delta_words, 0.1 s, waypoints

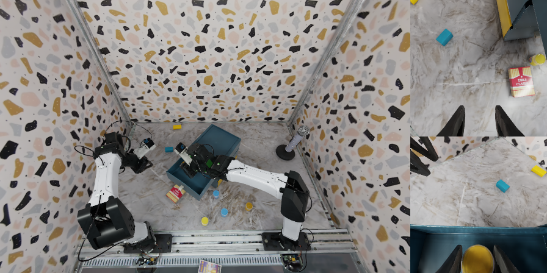R -89 687 408, -62 65 44, 58 0 82, 35. L -260 695 418, 41 82 40, 72 -2 -69, 37. Camera 885, 1 77 64, 100 -1 0

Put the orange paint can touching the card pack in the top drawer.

R left 2 down 12 away 2 tipaway 1 tipleft 1 close 35 L right 63 up 19 near 78 tipnear 1 ccw 4 tipright 1 open 1
